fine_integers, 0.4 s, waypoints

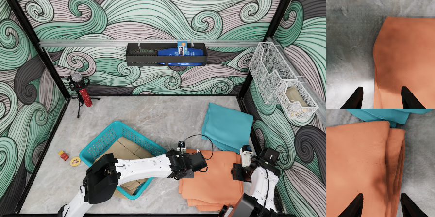R 201 -400 68, 39 5 -92, -10 -99 -10, 56. L 221 -148 63, 41 -14 -90, -9 -99 12, 56. Camera -125 -63 890, 65 0 -76, 0 -100 0
20147,-39993,6813,-29949,1865,-6115,5641,22086,-14835,6314,29373,-974,6384,5554

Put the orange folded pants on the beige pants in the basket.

19639,-39504,4745,-29667,1890,-5824,5618,22289,-15451,4184,29276,-905,6501,5583
